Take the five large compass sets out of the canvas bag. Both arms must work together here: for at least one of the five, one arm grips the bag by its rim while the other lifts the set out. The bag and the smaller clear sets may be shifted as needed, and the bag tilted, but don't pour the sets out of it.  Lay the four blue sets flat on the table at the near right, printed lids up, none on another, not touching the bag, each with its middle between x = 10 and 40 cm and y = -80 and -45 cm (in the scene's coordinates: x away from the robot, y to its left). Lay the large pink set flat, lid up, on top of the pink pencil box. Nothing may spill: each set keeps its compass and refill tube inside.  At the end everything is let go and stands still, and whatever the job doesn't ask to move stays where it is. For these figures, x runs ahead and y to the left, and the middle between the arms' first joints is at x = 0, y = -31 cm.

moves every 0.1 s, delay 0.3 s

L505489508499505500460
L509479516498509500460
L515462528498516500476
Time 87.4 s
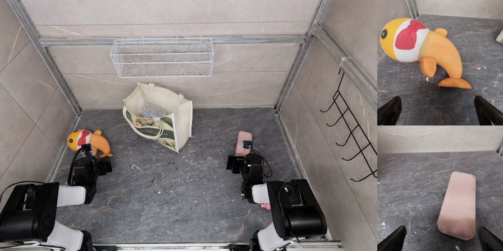C549 R554701383497543590600503502093 L392703378475548584596505527093

L520449536498520499500
L522449536495523499500
L525455533492525500500
L526461529490526500500
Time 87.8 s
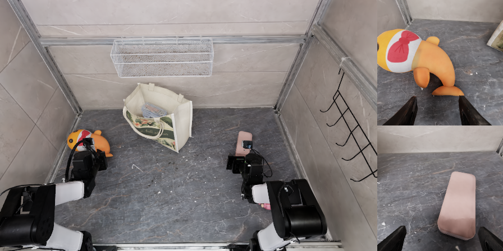C549 R554701383497543590600503502093 L395696384482549585598505518051

L527465528489527500500
L527469528487527499500
L528469527487527499500
L530467527488526499500
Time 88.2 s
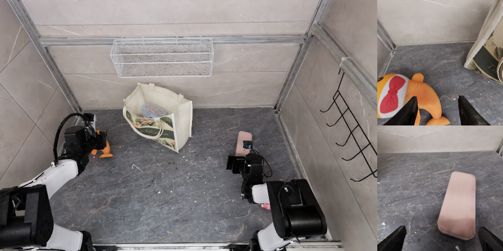C549 R554701383497543590600503502093 L401676398501549587600505496051

L532466526489526499500
L536468526489523499500
L539470526490521499500
L539481519490515499500
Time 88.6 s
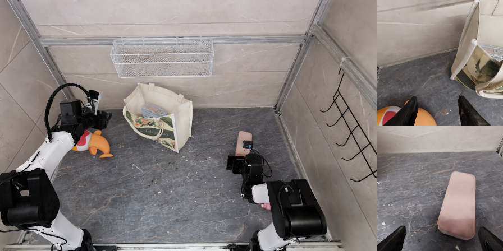C549 R554701383497543590600503502093 L407661411521554582596504472051

L535492511491510499500
L527501504491506499500
L519503503493503499500
L514500505495502499500
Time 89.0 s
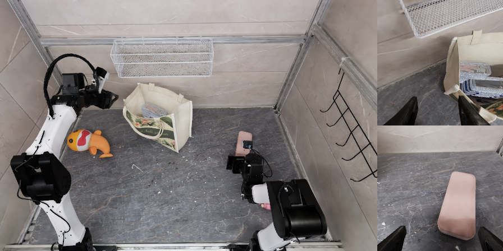C549 R554701383497543590600503502093 L417648423534556575590504456051

L510500503496501499500
L508499504497500499500
L507500503
L508499505
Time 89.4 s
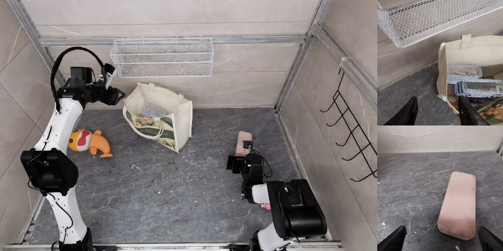C549 R554701383497543590600503502093 L423647425538559571588502452051

L508499506
L508498506
L507499505
L505501503
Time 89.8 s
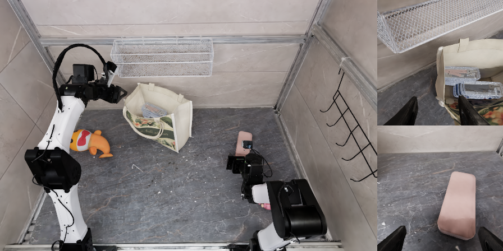C549 R554701383497543590600503502093 L425646427538560570588501452051

L504502501
L502503500
L502502501
L502502501
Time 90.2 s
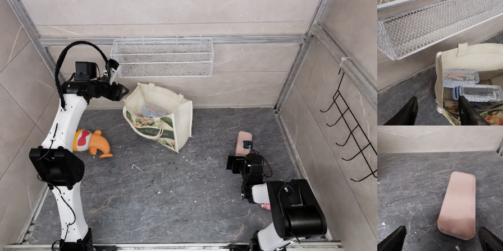C549 R554701383497543590600503502093 L426645428538560570588501452051

L502501501
L502502501
hold
hold
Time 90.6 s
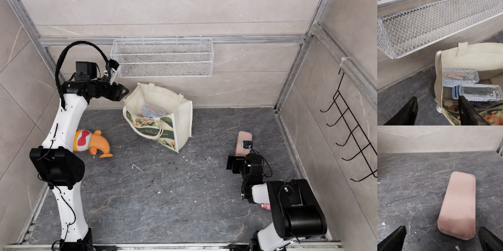C549 R554701383497543590600503502093 L427645428538561570588500452051

hold
hold
hold
hold
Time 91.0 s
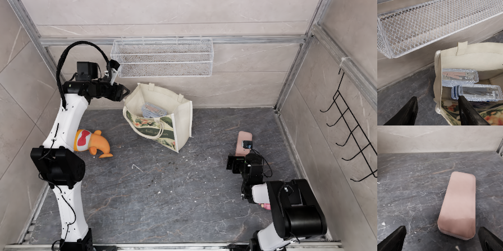C549 R554701383497543590600503502093 L427646428538561570588500452051

hold
L505504507503501504500
L510509514506501507500
L514518522507501509500
L514524525507501508500
L507523521505501507500
L502524518504500505500
L500518515504500503500
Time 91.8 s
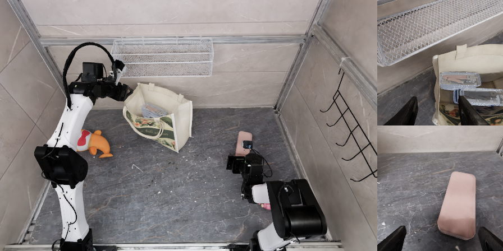C549 R554701383497543590600503502093 L431648431536560572587505452051

L501516514503500502500
L502514513503500502500
L503514511
L503511508
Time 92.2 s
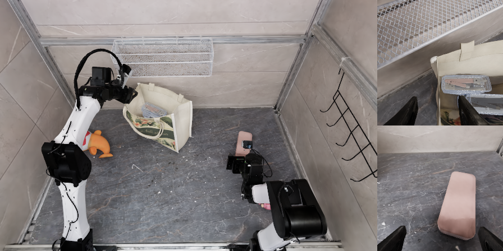C549 R554701383497543590600503502093 L433655436534560573587509452051

L502511507
L502513507
L502515507
L502515506
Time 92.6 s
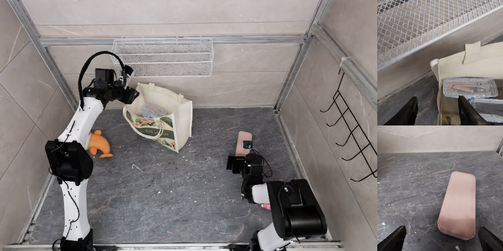C549 R554701383497543590600503502093 L434657439533559574587511452051

L501512504
L500509503
L500508502
L500508502
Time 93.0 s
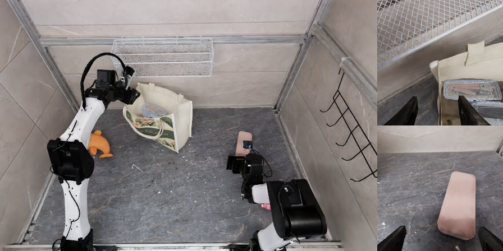C549 R554701383497543590600503502093 L434659440533559574587511452051

L500508502
L500508501
L500507501
L500505501
hold
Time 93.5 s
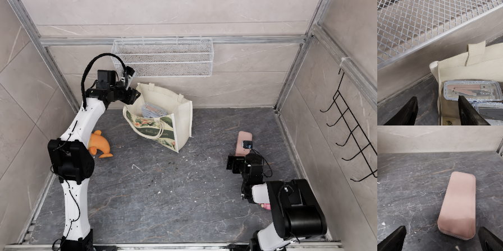C549 R554701383497543590600503502093 L434660440533559574587511452051

hold
hold
hold
hold
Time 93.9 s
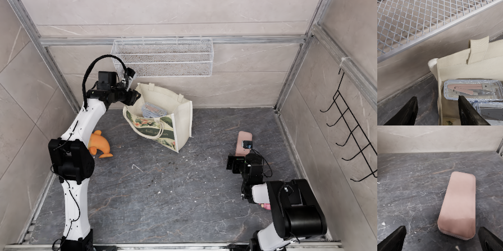C549 R554701383497543590600503502093 L434662441533559574587512452051

L500500499499500500460
L500500499500500500460
L500500499500500500468
L500500499500500500488
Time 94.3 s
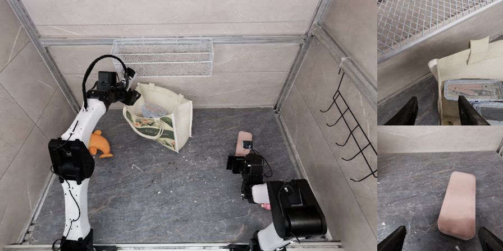C549 R554701383497543590600503502093 L434661441533559574587512452042

hold
L500498499
L500498499
hold
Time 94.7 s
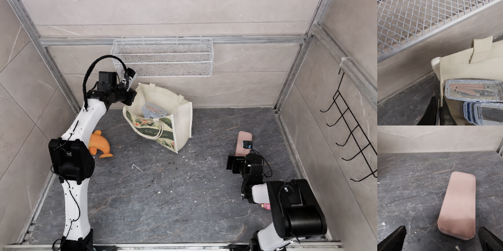C549 R554701383497543590600503502093 L434662441532559574587513452003

L501499499
L501499499
L501499499
L501499499
L501499499
L501499499
L501499499
L501499499
L501499499
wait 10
R499492499498499500469 L501493496498500498498
R498485498496498499469 L501488493497500496498
R496471498494496499484 L502482491496500494498
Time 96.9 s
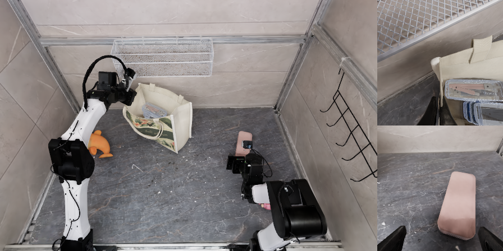C549 R554701383497543590600503502093 L434662441533559574587512452003

R494459500493495498500 L503479489496501492498
R492457498489494498500 L503474489497500491498
R492464492485493497500 L505469489498500489498
R492471488482492497500 L508465484498500488498
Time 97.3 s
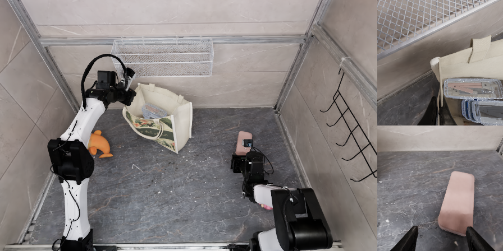C549 R553696383496546589600503503063 L434661439534561572587510451003

R492474485480492496500 L509463480498499487498
R490472483481491496500 L509464474499499487498
R489469482482491496500 L510463466500498487498
R487468479483490497500 L512462455500497487498
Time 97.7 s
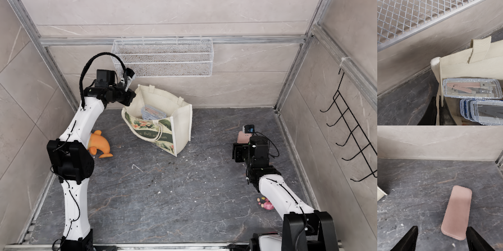C549 R552680384493552585600501508063 L434661437534564569586508450003

R483468477484489497500 L512462451500497487498
R479471475485488496500 L513461450502495487498
R477475474485488496500 L515461450503495487498
R483488479487490497500 L515463463503495488498
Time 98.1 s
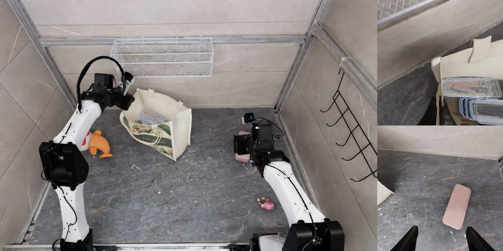C549 R550668382490564577599499514063 L433662429534565568586507450003

R483489478488490497500 L515464464502494488498
R481487476489489496500 L514465464503493488498
R482486481492490497500 L511465470504493487498
R480482481494490497500 L512465464503494488498
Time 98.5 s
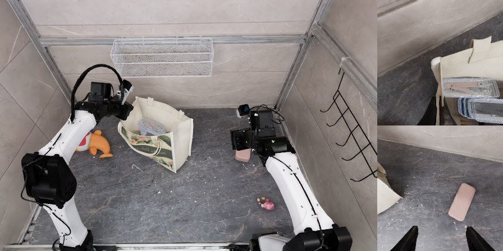C549 R544658377485571569597498524063 L435661415534566567586506450003

R479484478493490497500 L513465462504494488498
R481487482494491497500 L510465470504494487498
R480485480495490497500 L511466466504494487498
R479486478495490496500 L512466465505494488498
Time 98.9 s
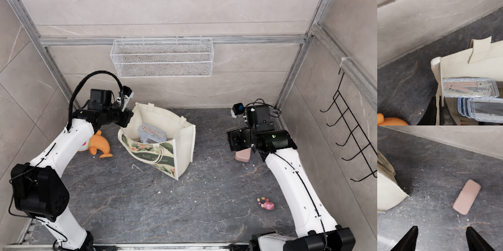C549 R539653372481576563594497533063 L437661405532567568588506452003

R482489481495491496500 L510466472505493487498
R481487480496491496500 L511466468505494487498
R480487478496490495500 L512466466505494487498
R483489482497491496500 L510466473506493487498
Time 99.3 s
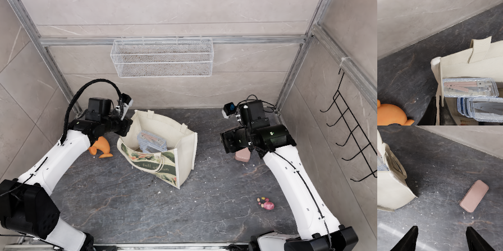C549 R532648366476578557590496543063 L438660393530567568589506454003

R481488481497491496500 L511466470505493488498
R480489479496490496500 L511467467506493487498
R481491482496491497500 L509467476506493487498
R479491481496490497500 L509467474506493487498
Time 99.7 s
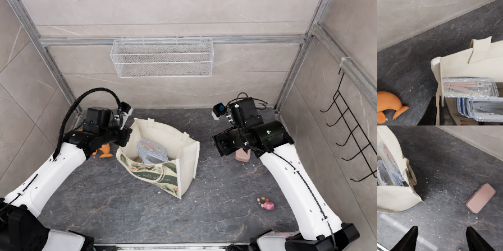C549 R525644361473580553585495552063 L440660382529568567589506455003

R476492479496490496500 L510466474506493487498
R468492477495487496500 L509467475507492487498
R466494477495486496500 L509467475507493487498
R468499480494487496500 L508468480507494487498
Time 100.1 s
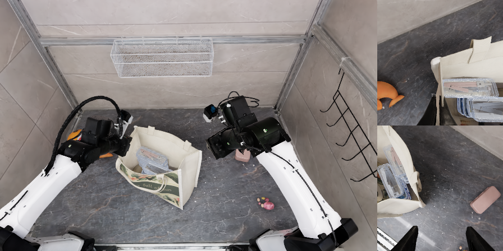C549 R518641356470582548580494560063 L441660372528569567590507456003

R467503481494487496500 L507469485508493488498
R466506482494487496500 L506474491509493489498
R465507484495487497500 L506480495509494491498
R477504488496491498500 L506479501509495491498
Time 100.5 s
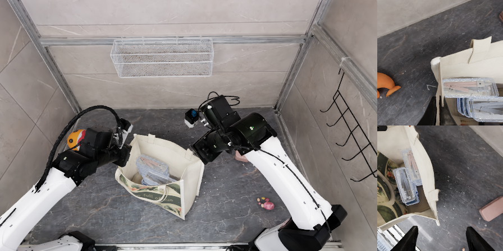C549 R506639349465585540568494573063 L443660362527569567590507457003

R479503490496491499500 L506483505509495493498
R480502490496491499500 L506486507508496494498
R476502489496490499500 L507489508508496494498
R482503490497492499500 L506488509507496494498
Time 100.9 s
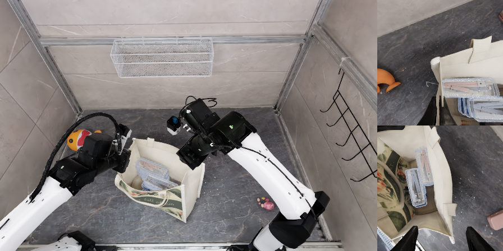C549 R496642346464588532559495580063 L443661358525567569591508459003

R486503491497493499500 L506490510507496496498
R488501492497493500500 L505492510507496497498
R487501492497493500500 L504494510507496498498
R487502492497493500500 L502495510506495499498
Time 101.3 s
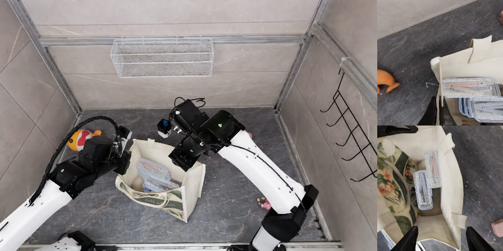C549 R490643344463589527554497584063 L443661357526566571591509459002

R489502492498494499500 L501495510506495499498
R490500492498494500500 L501497510506495500498
R489500492498494500500 L500499510506495501498
R489500493498495500500 L500496511506495502498
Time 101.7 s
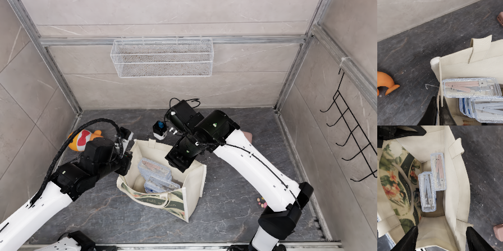C549 R487644343462589524550498587063 L444661357526564572590510458002

R491500493498495500500 L499494511506495501498
R494500494498496500500 L499494511506495501498
R497499495498497500500 L499494511505495501498
R498499495 L499493511506495501498
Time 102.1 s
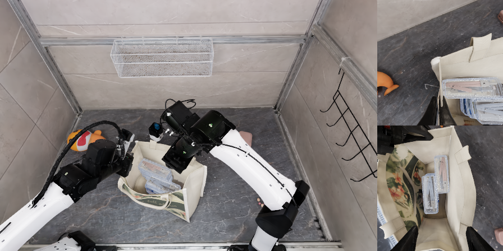C549 R484645342462590522547498588063 L445663357526564572590511458002

R498499495 L498493511505495501498
R498500496 L498493511505495501498
R498500497 L498493510505495500498
L497492509505495500498
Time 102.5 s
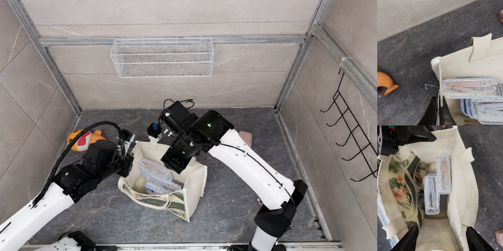C549 R484645342461590521546499589063 L445663357526564573590511458002

L496491509505495500498
L496492508505496500498
L495493508504496500498
L495493507504496500498
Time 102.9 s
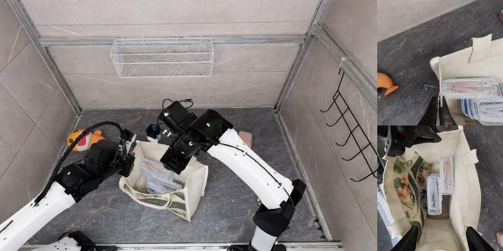C549 R483645341461590519544500590063 L446663358525563573590512458002

L495494506503496500498
L496496504502497500498
L496497503
L496498502
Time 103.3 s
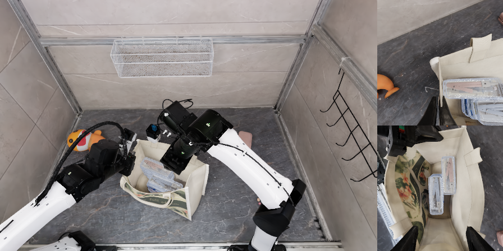C549 R483645341461590519544500590063 L446663359525562574590513459002

L497499501
L497500500
L497500500
L497500500
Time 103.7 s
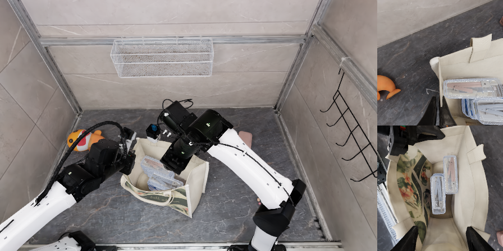C549 R483645341461590519544500590063 L446662359524560576591513460002

L497500500
L497500500
L497500500
L498500499
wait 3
R500513501498500496500
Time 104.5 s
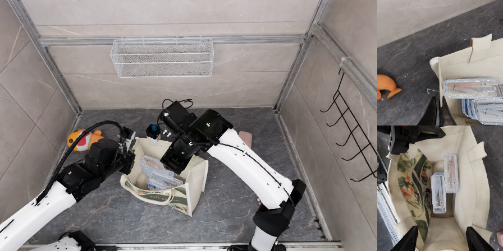C549 R483644341461590519544500590063 L445662360523560576591513462002

R500526501496501491500
R500541502494501487500
R502552502492501483500
R503551502492501483500
R503548502492500484500
R504546500493499485500
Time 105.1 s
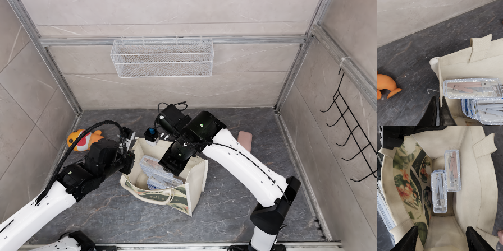C549 R482651341467593516544500590063 L445662360523560576592513462002

R505543499493499486500
R505540497493498487500
R504534497494497489500
R504529496494497491500
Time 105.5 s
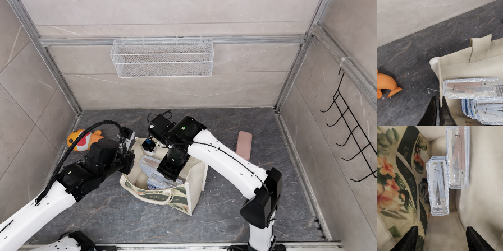C549 R482665341481598508543501590063 L445662360522560576592513463002

R504525496495497492500
R504522496495497493500
R504518496496497494500
R504517496496497495500
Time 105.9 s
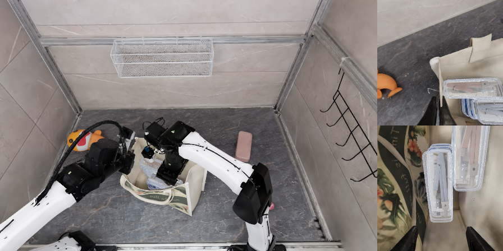C549 R482674341490599502542503591063 L445662360522561576592513463002

R504516495495497495500
R503517494495497495500
R503517493494497495500
R503515492494497496500
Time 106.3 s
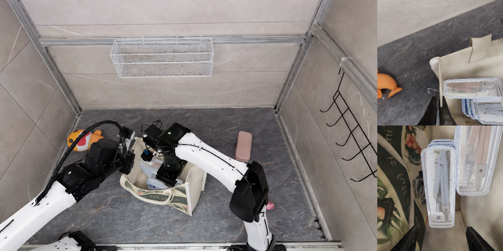C549 R481677341493600500540503592063 L445662360522561576592513463002

R504512492495497497500
R504510493496498497500
R505509494496499497500
R504507494496499497500
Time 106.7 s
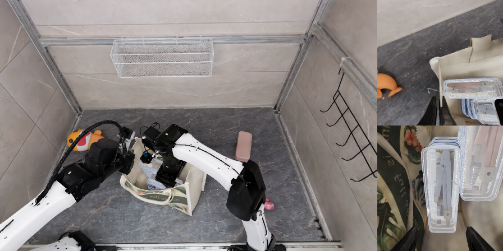C549 R481680340495600497538505592063 L445662360522561576592513463002

R505507495496499497500
R505507495497499497500
R504506496497499498500
R504505497
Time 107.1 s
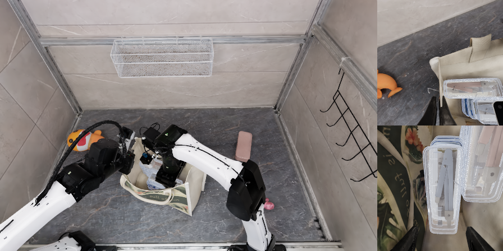C549 R481680340495600496537505593063 L445662360522561576592513463002

R503503498
R502502498
R502501498
R502500499
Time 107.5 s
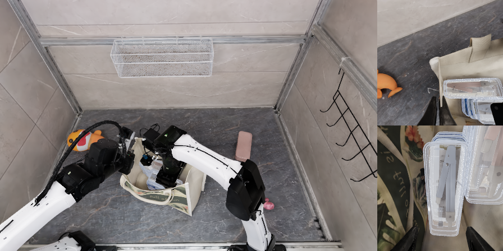C549 R481682339496600495536506593063 L445661360522561576592513462002

R502500499
R502500499
R501500498
R501500498
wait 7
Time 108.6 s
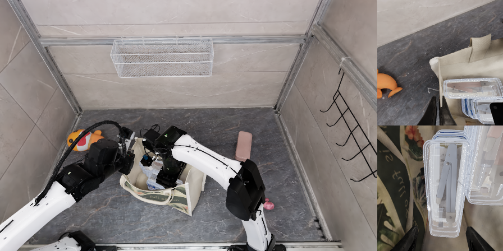C549 R482682339496600494536507593063 L445662360522561576592513462002

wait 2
R504501499500500498500
R508503499500500497500
R507507499500500497500
R506509500
R502506501
R499505502503500501500
R496504503504499502500
R495504504504499503500
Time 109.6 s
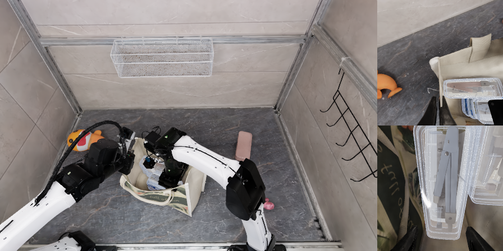C549 R484685338500600492537508592063 L445661359523561576591514462002

R494500504504499503500
R494500504506499503500
R493499505509499502500
R493498505509499502500
